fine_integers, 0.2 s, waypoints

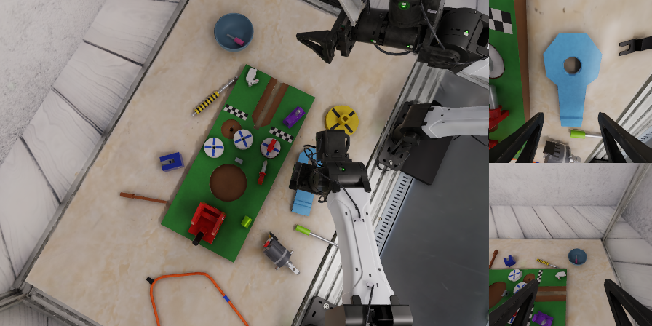R 360 -308 314, 91 -1 -42, -1 -100 0, 93. L 183 -55 67, 2 -2 -100, -98 -22 -1, 75. Camera 318 72 845, 6 -12 -99, -89 -46 0
35999,-30812,31362,26373,-77,16908,9280,18339,-5544,6737,24483,-19561,457,7537

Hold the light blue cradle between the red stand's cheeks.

35988,-30812,31369,26349,-56,16906,9280,18337,-5889,4000,24515,-19570,459,7590
